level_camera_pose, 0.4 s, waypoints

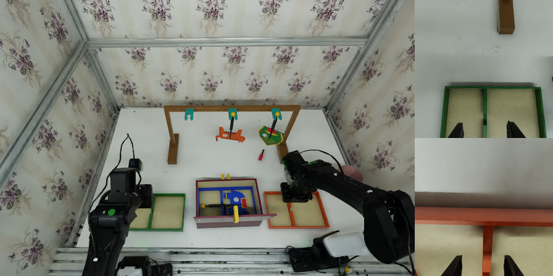R 319 850 352, 1 100 5, 100 -1 1, 39. L -221 711 327, -1 78 63, 100 0 1, 38. Camera 891, 0 79 61, 100 0 0
R580712338501600505600499501039 L445678332499578563600500501038

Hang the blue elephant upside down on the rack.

R566696338493600506590504544039 L445678332500578563600500501038
